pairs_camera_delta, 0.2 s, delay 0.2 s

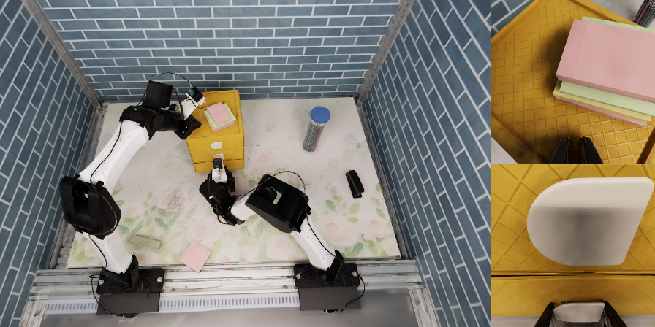R -96 25 1074, -10 -66 75, 99 -10 4, 37. L -161 -130 940, 49 -5 87, 68 65 -35, 15. Camera 986, 0 -50 -87

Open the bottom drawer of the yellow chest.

R: position x=+18 y=+71 z=-39 rotation rx=-0.1 ry=+1.5 rz=+2.3 grip=-6 | L: position x=-5 y=+20 z=+14 rotation rx=-4.3 ry=-1.7 rz=+0.9 grip=-1
